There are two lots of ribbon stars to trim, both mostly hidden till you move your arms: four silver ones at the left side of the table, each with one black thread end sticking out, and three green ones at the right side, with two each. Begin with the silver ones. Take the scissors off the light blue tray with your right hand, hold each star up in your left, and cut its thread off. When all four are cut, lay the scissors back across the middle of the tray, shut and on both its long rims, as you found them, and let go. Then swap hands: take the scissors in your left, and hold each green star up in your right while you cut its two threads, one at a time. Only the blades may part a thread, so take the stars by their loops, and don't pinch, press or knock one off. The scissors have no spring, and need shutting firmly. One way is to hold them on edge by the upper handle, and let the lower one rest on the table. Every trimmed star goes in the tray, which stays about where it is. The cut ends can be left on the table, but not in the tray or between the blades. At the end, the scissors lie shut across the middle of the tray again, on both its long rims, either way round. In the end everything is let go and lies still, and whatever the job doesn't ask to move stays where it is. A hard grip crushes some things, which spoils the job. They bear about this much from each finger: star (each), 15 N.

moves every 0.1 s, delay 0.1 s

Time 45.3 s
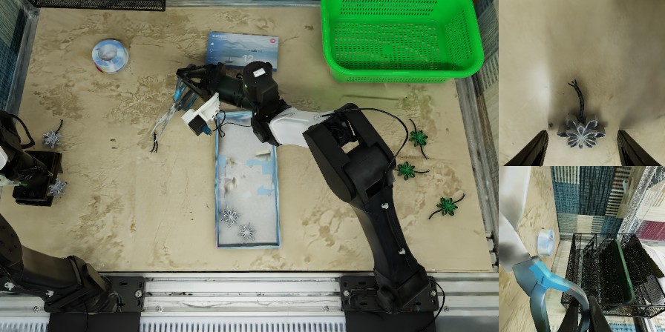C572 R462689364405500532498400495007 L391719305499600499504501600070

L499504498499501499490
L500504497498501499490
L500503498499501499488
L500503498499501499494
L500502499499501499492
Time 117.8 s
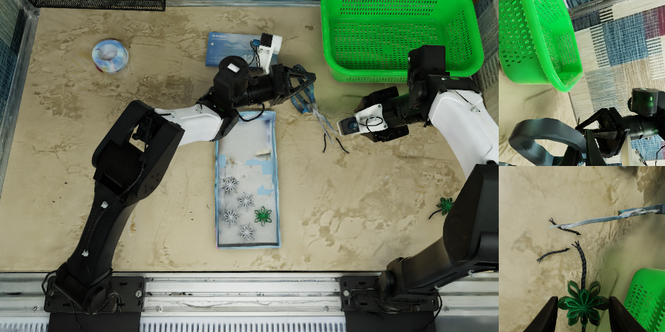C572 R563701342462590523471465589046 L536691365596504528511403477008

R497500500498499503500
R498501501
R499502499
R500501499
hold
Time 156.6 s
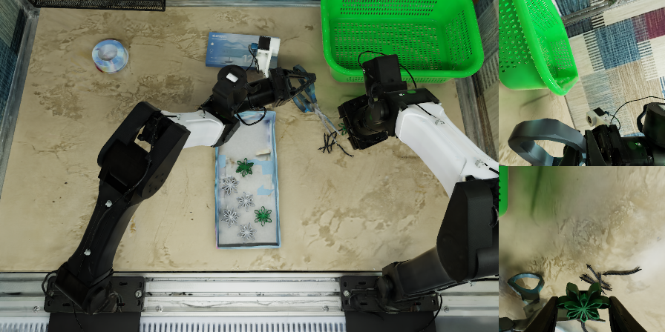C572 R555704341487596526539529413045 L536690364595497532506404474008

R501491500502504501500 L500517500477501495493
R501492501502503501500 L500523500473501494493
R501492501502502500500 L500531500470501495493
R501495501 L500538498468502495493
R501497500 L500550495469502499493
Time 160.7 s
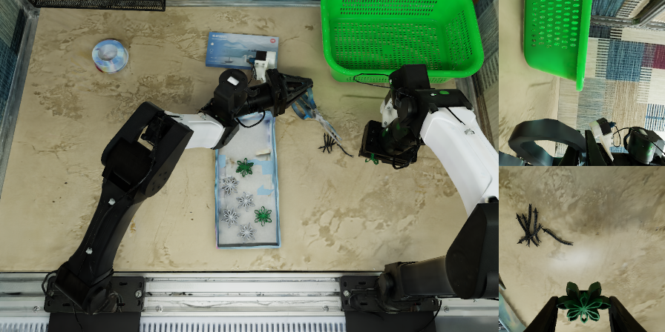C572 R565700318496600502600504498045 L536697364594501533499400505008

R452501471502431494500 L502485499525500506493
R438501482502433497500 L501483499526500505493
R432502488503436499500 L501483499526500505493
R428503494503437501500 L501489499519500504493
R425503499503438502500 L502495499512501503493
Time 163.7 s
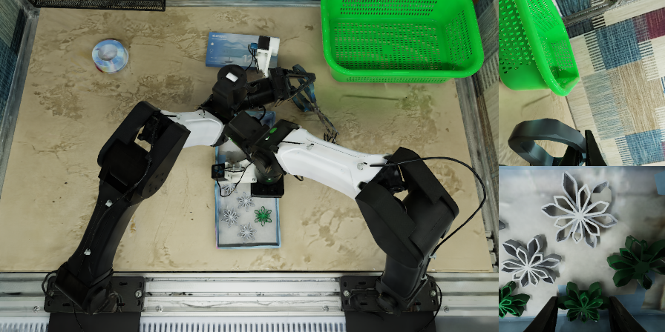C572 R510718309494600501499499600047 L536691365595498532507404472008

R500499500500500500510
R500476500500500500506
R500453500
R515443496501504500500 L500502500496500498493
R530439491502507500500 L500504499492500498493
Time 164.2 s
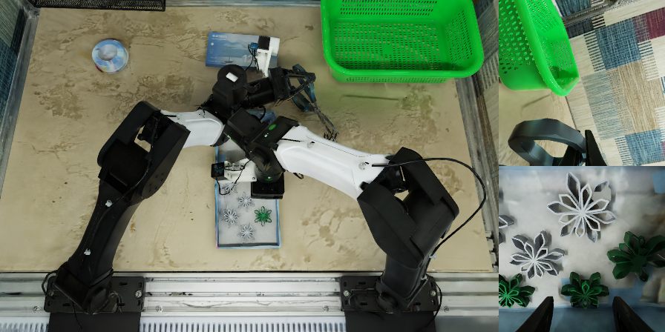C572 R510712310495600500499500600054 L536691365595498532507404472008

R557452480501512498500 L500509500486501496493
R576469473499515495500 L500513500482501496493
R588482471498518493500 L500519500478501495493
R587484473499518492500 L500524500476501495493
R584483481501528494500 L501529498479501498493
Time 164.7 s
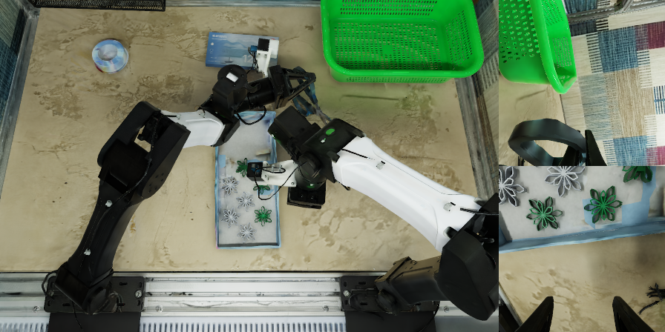C572 R535700300497600500516501599054 L536691365595498532501401490008

R583483485501538495500 L502535497482501502493
R584486489500551496500 L503548490480502513493
R584487490499558496500 L504561483477503523493
R583489490499562497500 L507564471473505533493
R581489490498562497500 L509558461472506539493
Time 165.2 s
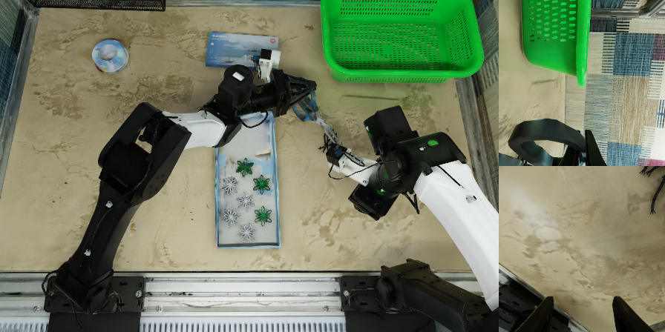C572 R568695297499600502574499567054 L538701361595517528514402511008

R580489490498562498500 L508549453474507543493
R578488491498561498500 L506551449474508546493
R551489495500541498500 L500552448476507546493
R524490500501521498500 L493553449478507546493
R505492501501506498500 L488553450482506543493
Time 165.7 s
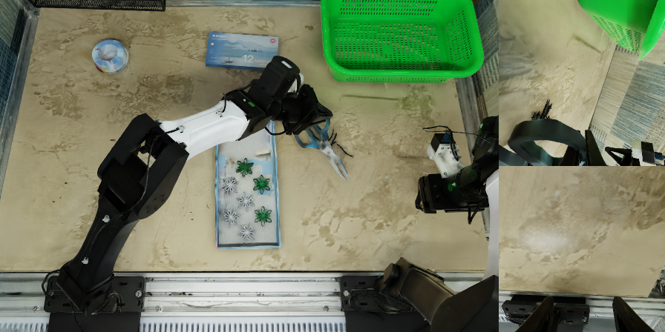C572 R594693294500600499600500504054 L547704344580559510555421526008

R503492501501503498500 L486557451484506541493
R503492501501502498500 L482568451484505539493
R503492501 L480574451484505538493
R503494501 L477570452486505535493
R502496499 L478560455488505531493
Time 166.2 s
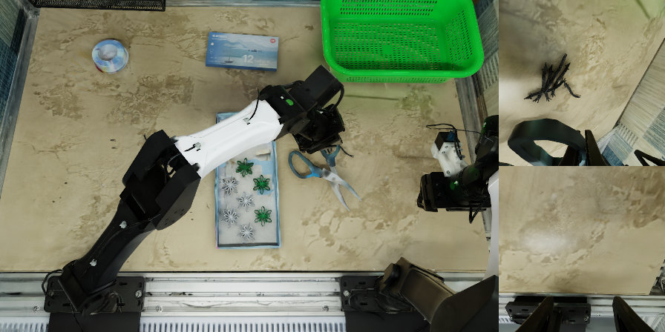C572 R594692295501600499600499502054 L550708328557582497579445526008

R502498498 L478549458491506526493
R501498499 L479544461492507523493
R501498500 L477531467494514522493
R501498501 L477519472495521521493
L467510476497524521493
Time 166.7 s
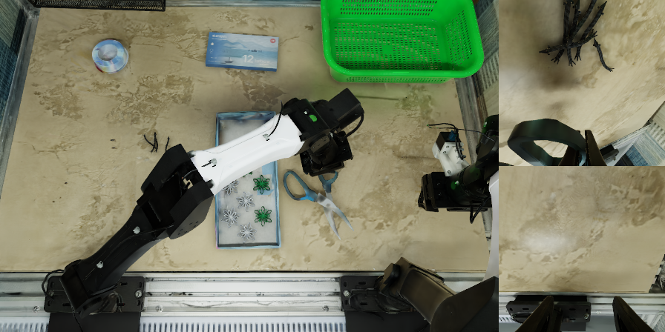C572 R594691294501600499600499501054 L550707317543590489590459512008

L452508474497525522493
L433517472496530527493
L425518474498535529493
L422512480502547528493
L419510485506558526493
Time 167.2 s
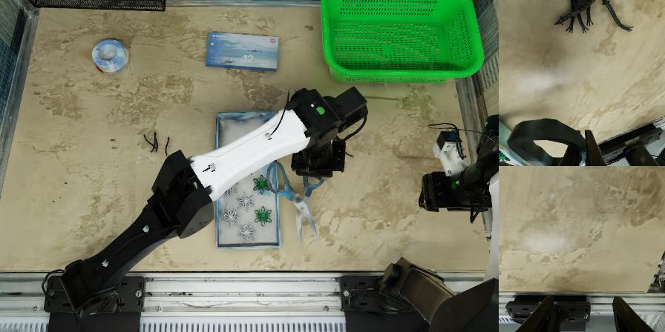C572 R594691295501600499600499501054 L536706310520596481595476478008

L423506487509567523493
L427504487510571521493
L439504487507573515493
L451506487503574511493
L462512489495569508493
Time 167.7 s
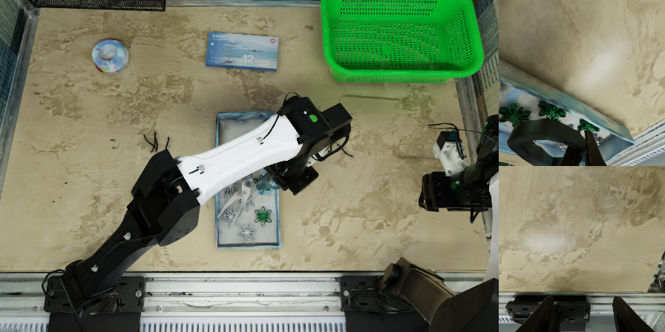C572 R594691295501600499600499501054 L516705306491599490542495409008

L468516490489565507493
L475515493489545508493
L477513493491528509493
L478512494493514510493
L478512494494507510493
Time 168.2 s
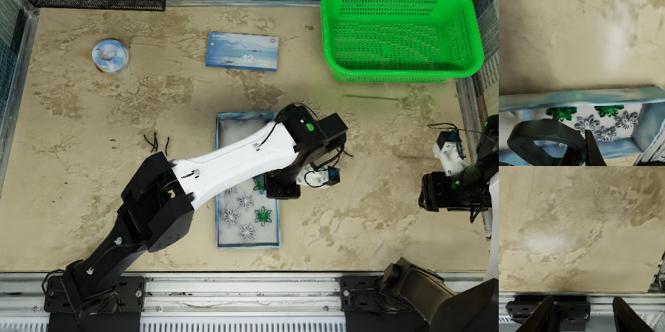C572 R594691295501600499600499501054 L515706306490599491498491400008

L478512494495504511493
L478512494495502511493
L480512494495501511493
L484511494496500509493
L489510495497500507493
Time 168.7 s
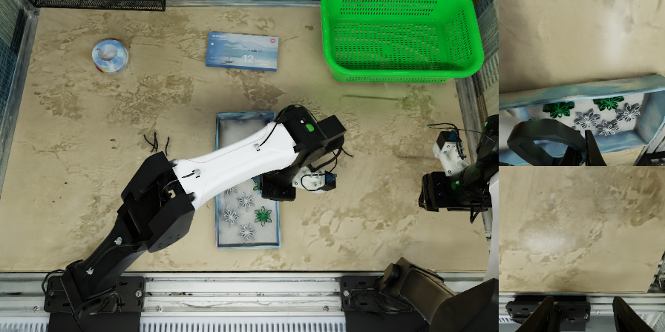C572 R594691295501600499600499501054 L511707304483598489495488401008

L493509497498500504493
L497506499
L500502500
L502500501
L502500501
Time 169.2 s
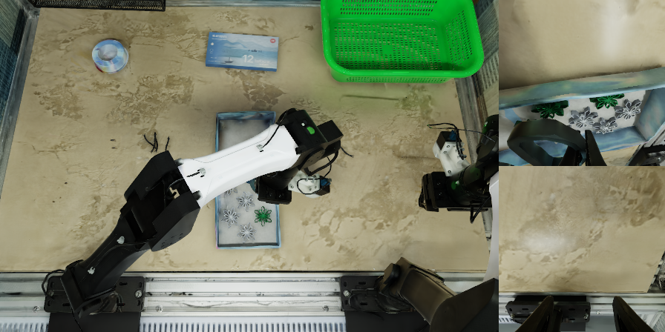C572 R594691295501600499600499501054 L509709304480597488495486401008

L502500501
L502500501
L502500501
L502500501
L502500501
L502500501
L501499501
L501499501
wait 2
L501498502516499500493
L500498503532499501493
L500494504545499502493
L509483507553500499493
L516478514542499494493
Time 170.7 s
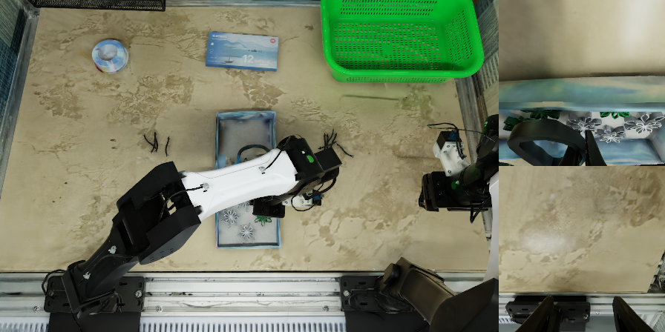C572 R594691295501600499600499501054 L506713301471594517491515402008

L512479519528497493493
L507482519516496493493
L501483516511496495493
L500484510508497495493
L500485506506498496493
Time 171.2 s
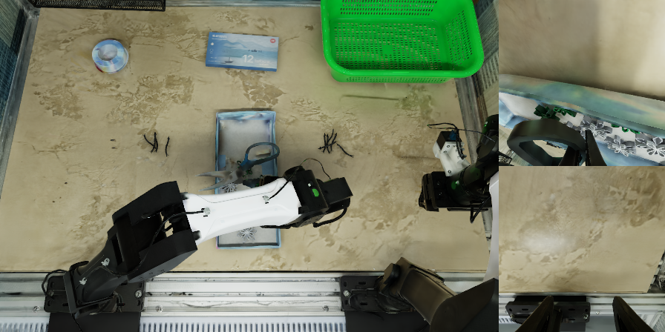C572 R594691295501600499600499501054 L509710304475590537493536407008

L501486504504499496493
L502490502503499497493
L501496501
hold
L499502499
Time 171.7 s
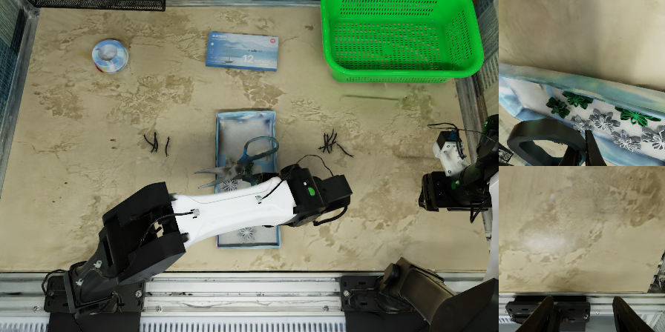C572 R594691295501600499600499501054 L509707305477589540496540408008

L499502499
L499502499
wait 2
L497502493482510502493
L493502486465520503493
L488503478455530503493
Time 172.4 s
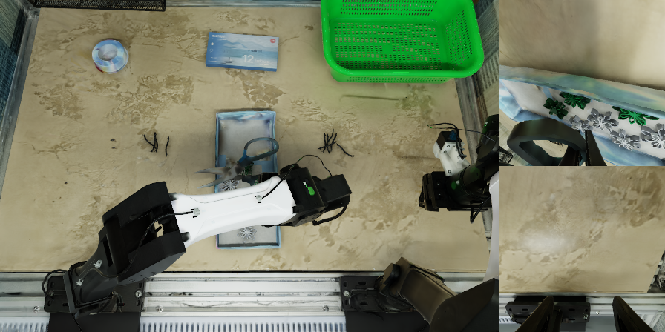C572 R594691295501600499600499501054 L508708305477592531490530405008

L487502472452536501493
L488506468458536501493
L492505468465532501493
L498505475474523501493
L501506483480514501493
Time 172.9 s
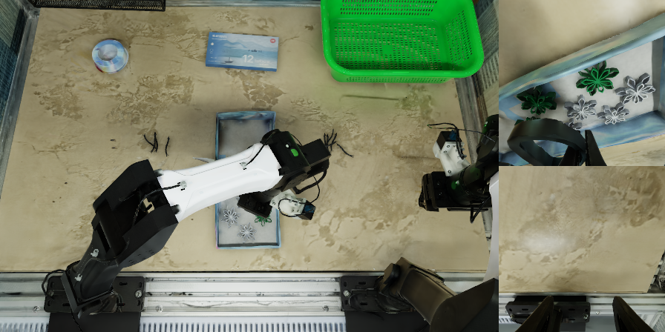C572 R594691295501600499600499501054 L503709300479598498458489410008

L503509488485508502493
L503512491488504503493
L502511491490502503493
L502509492492501502493
L505508494493494502493
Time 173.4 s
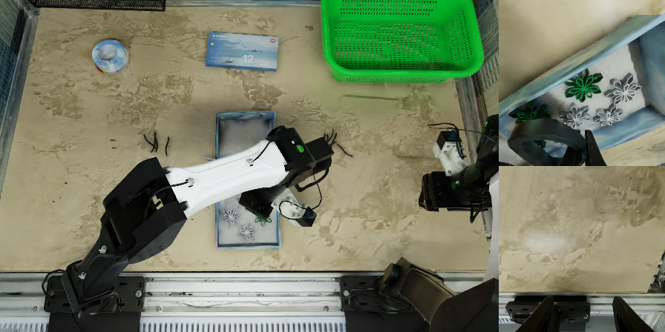C572 R594691295501600499600499501054 L504710299478597493453483413008

L508507497493488503493
L512509500493481503493
L511510501494477504493
L508511501494475505493
L507510500495474505493
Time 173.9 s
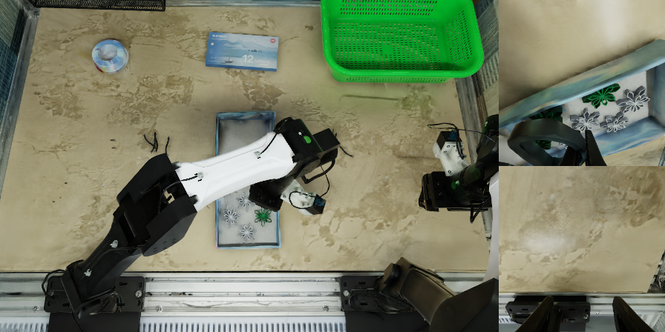C572 R594691295501600499600499501054 L509711303479597490471484406008

L506510499496476504493
L505511498497479504493
L503510496497483503493
L503511496497487503493
L502510495496491502493
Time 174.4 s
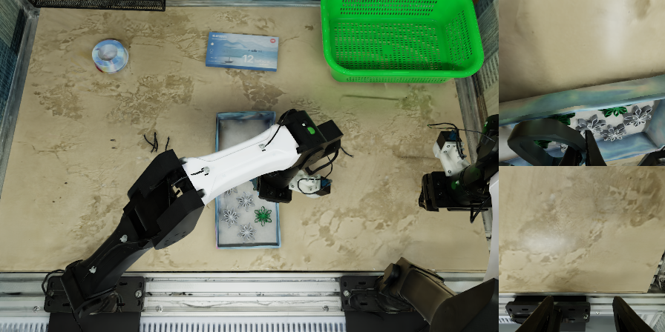C572 R594691295501600499600499501054 L510711305480597489494487401008

L502510495495495502493
L502510494495497502493
L502510494495498501493
L500510493494498502493
L500510493494499502493
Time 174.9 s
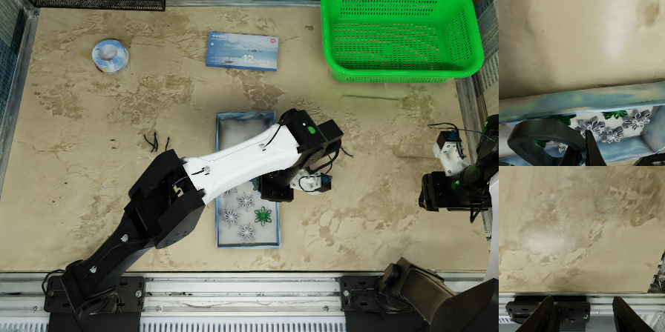C572 R594691295501600499600499501054 L511712305480597488498487401008

L500508494495499501493
L500504495496499501493
L500500497
L499500497
L499501498
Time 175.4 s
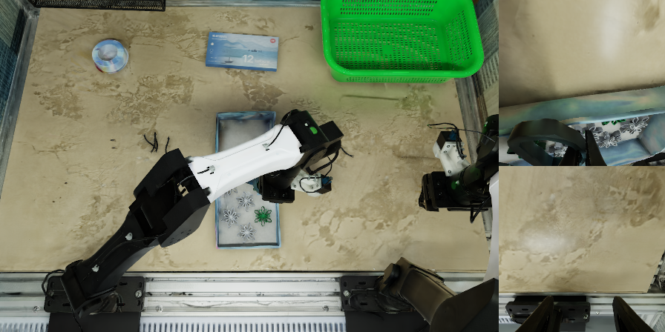C572 R594691295501600499600499501054 L511714304480597484499484401008

L499502498
L499502498
L499502498
L499502498
L499502498
L499501499
L499501499
L499501499
L499501499
L499501499
L499501499
L499501499
L499501499
L499501499
L498498498499501500493
L497494497
L492495491500511499493
L487495485501521499493
L487497487502521499493
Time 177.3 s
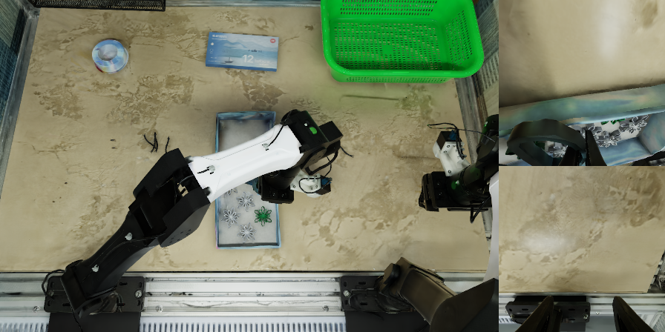C572 R594691295502600499600499501054 L509714303478596484494482402008

L493497492504519498493
L502498499505513497493
L504498501505509497493
L505498501504507498515
L505497501504506498515
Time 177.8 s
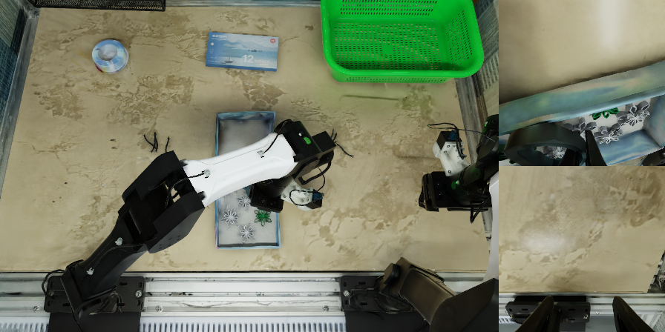C572 R594691295502600499600499501054 L506715301476596486483481403009

L507485502504506498512
L510472505505505497500
L512468514507500497540
L513468522510496496540
L509479531512489497530
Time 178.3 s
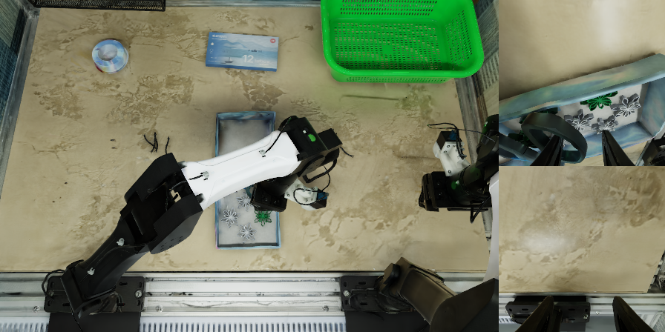C572 R594691295502600499600498501054 L510708302479597488482484403063

L504488539515483499510
L502495542516481499505
L502496542517482499500
L503494531514488498500
L506492522512493497500
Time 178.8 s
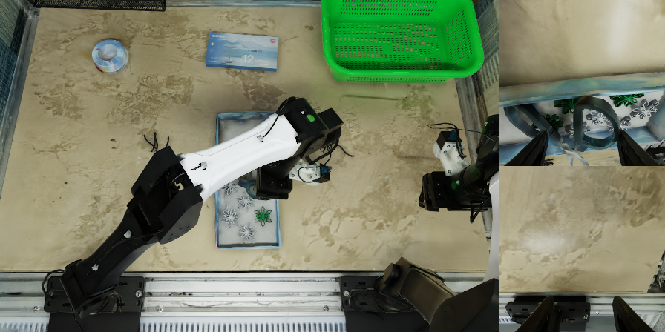C572 R594691295502600499600498501054 L509708312479597491502491400070

L507491517510497497500
L507491516510499497500
L507491515510500497500
L506492514509500497500
L507492513508500496500
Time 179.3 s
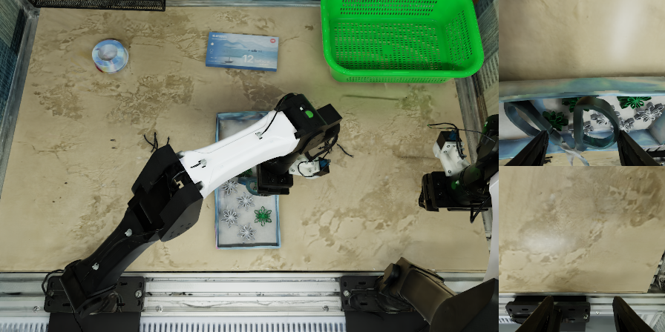C572 R594691295502600499600498501054 L509708313478597494504495400070

L507492511507500496500
L506492508505500497500
L504492505503500497500
L503493501
L501495499
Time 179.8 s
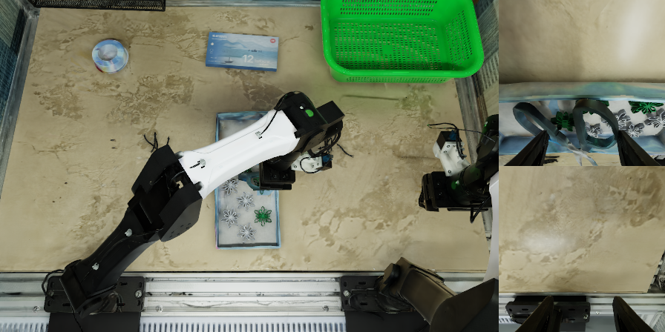C572 R594691295502600500600498501054 L511707316480598499504500400070

L500495498
L499495498
L499496498
L499498498
L498501497
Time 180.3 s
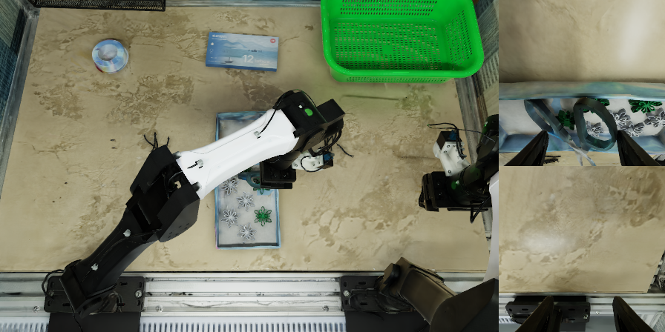C572 R594691295502600500600498501054 L511706316482598500504501400070

L498503497
L498503498
L499502499
L499501499
L499501499
L499501499
L499501499
L499501499
L499493498497497498508
L500485496494494495508
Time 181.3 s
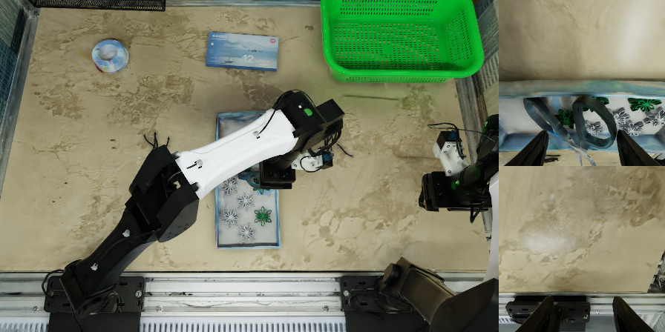C572 R594691295502600500600498501054 L510706316481598499504500400073

L500480497490489490505
L501476499487484486500
L497482510484479482500
L495489517481476478500
L492500523481476478500
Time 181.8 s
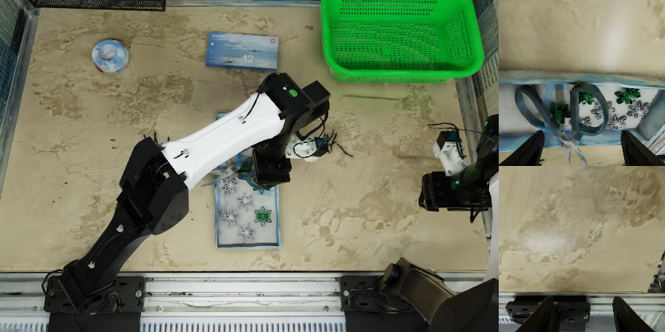C572 R594691295502600500600498501054 L507702318497598481522482404078

L490510525481478479500
L501516515488486484500
L511518505493494488500
L516514497497499492500
L517507496499501494500
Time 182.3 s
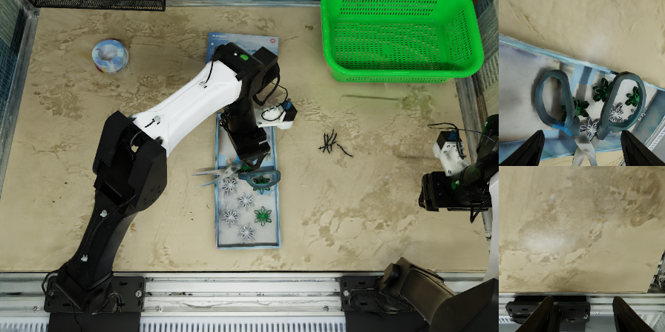C572 R594691295502600500600498501054 L502707324516593468536464414078

L512505498499500495500
L509504499499500496500
L507504499499500497500
L506504499
L505503499
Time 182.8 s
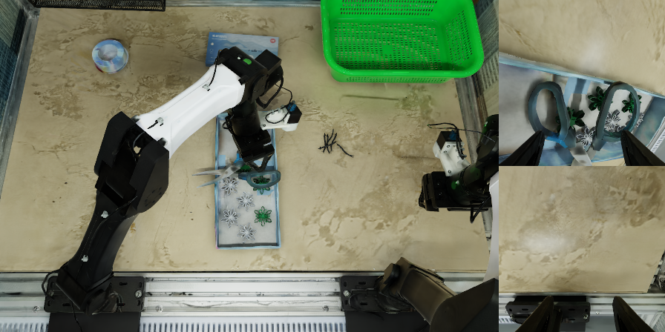C572 R594691295502600500600498501054 L504707324519593468535463414078

L503503498
L502503499
L501503499
L500502499
L500502499
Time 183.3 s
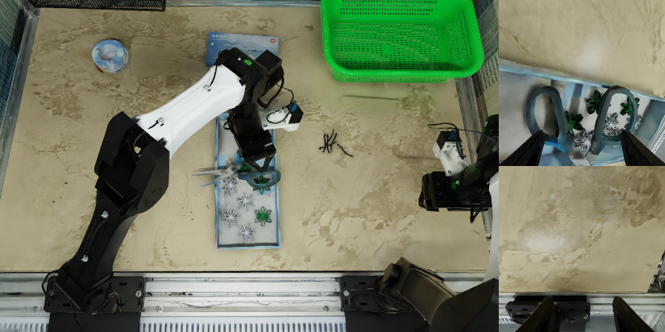C572 R594691295502600500600498501054 L505708324520592467535462414078

L499502500
L499502500
L499502500
L499502500
L499502500
L499502500
L499502500
L499502500
L500502500
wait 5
L507504502
L513510503
L514515501
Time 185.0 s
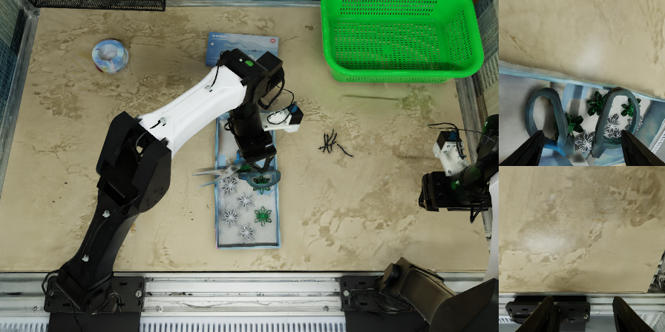C572 R594691295502600500600498501054 L506710324519592467534462414078

L511517497
L507512498
L504509499
L503505501501499499482
L503502501501499499482
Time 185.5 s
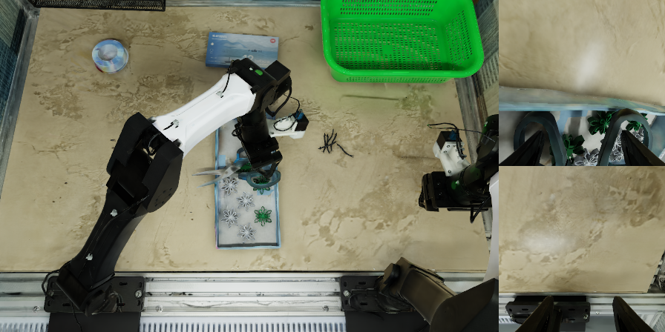C572 R594691295502600500600498501054 L508715323519592466534462414070

L502500501501499499472
L501499501501499500481
L499499501501499500476
L498499502501499500485
L498499502502499500476
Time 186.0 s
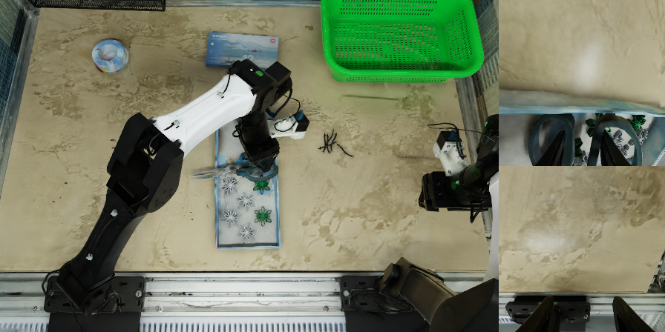C572 R594691295502600500600498501054 L509715322519592465534461415028

L499499503502499500484
L499498503502499500489
L499497503502500500491
L499496502501500500491
L499496502501500500491
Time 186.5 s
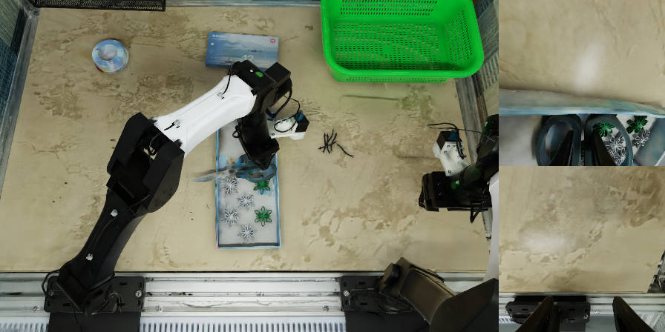C572 R594691295502600500600498501054 L509715322519592466535461415019

L499496502
L499496502
L499497502
L500496501
L500497501
L500497501
L500497501
L500497501
L500497501
L500497501
L500497501
L501497501
L501497501
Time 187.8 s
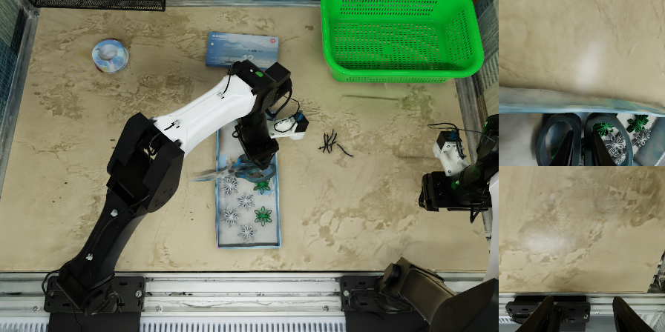C572 R594691295502600500600498501054 L509715322518592466535462414019

L501498500
hold
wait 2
L498493500504502499490
L497488500508504498490
L497482497520511496490
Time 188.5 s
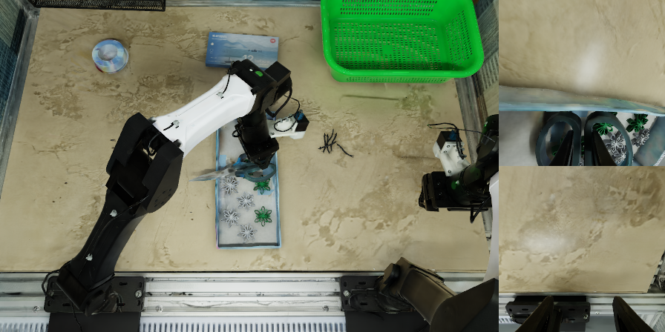C572 R594691295502600500600498501054 L507713322519593470534465413019

L500480495531518494490
L510485488538523492490
L521490487542525491490
L525503494533519492490
L524513503524512494490
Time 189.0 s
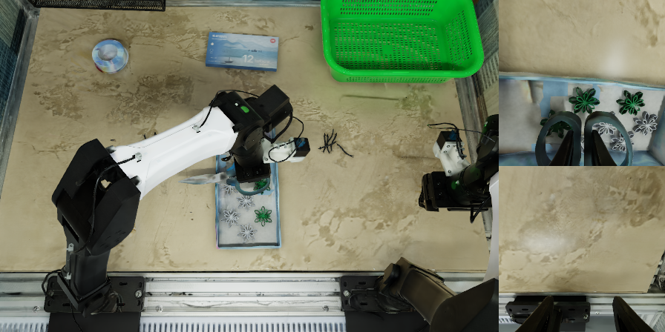C572 R594691295502600500600498501054 L507705312520598497508496400019

L520517513515505495490
L512518514509502497490
L510516512506501498490
L509517510504501499490
L506517507
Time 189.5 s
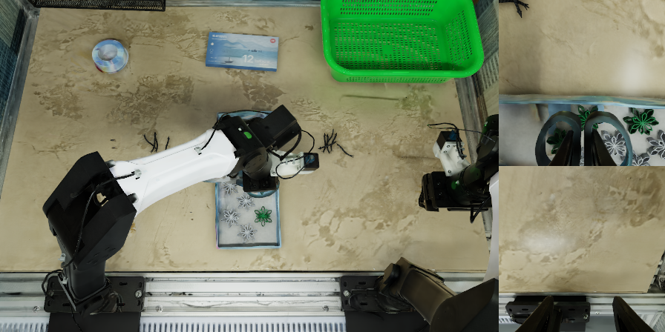C572 R594691295502600500600498501054 L512707315526596508505507400019

L503518505
L502518504
L502518503
L502519503
L502519503
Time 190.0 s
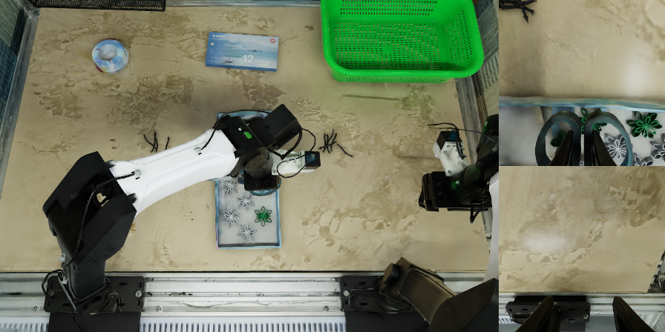C572 R594691295502600500600498501054 L513708315526596509504508400019

L501517502
L500511501
L500504501
hold
hold
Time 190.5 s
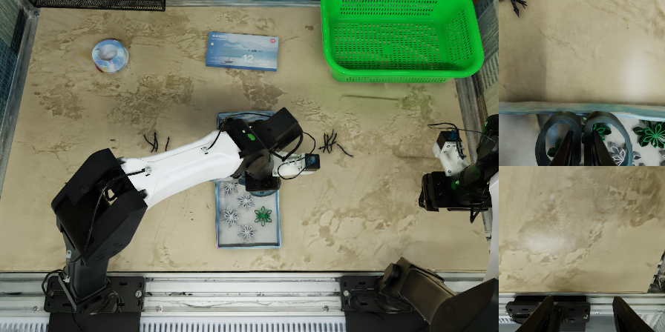C572 R594691295502600500600498501054 L513711315524597509504508400019

L502499501
L503498501
L505499501
L506499501
L505500501
L505501501
L505501501500500500514
L505500501500500500511
L505500501500500500507
L505496500
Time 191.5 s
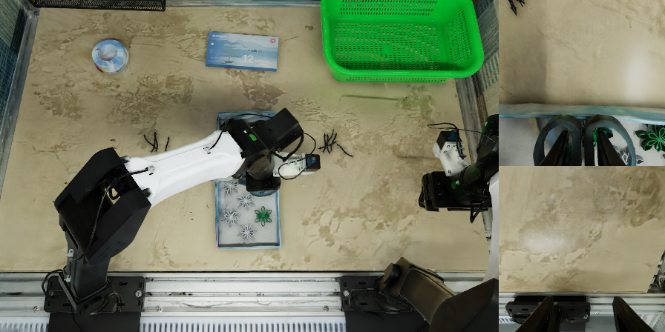C572 R594691295502600500600498501054 L513713316523597509504508400030

L503483500
L499475498
L491461495
L483448491
L462447490499491500500
